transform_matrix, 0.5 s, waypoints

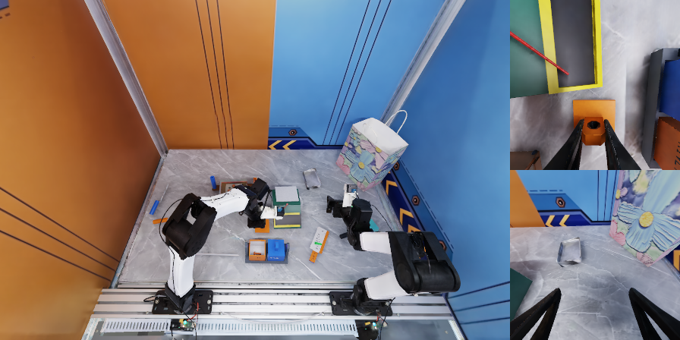R 376 -307 95, 92 -3 -40, -3 -100 1, 92. L 290 29 35, 2 -33 -95, -100 0 -2, 26. Camera -124 54 879, 64 1 -76, 1 -100 0
right matrix: 0.398 -0.028 0.917 0.376 -0.006 -1.000 -0.028 -0.307 0.917 0.005 -0.398 0.095; gripper: 0.092
left matrix: -0.008 -1.000 0.017 0.290 -0.945 0.002 -0.326 0.029 0.326 -0.019 -0.945 0.035; gripper: 0.026

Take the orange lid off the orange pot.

left matrix: -0.016 -1.000 0.002 0.290 -0.939 0.014 -0.343 0.027 0.342 -0.007 -0.940 0.036; gripper: 0.047
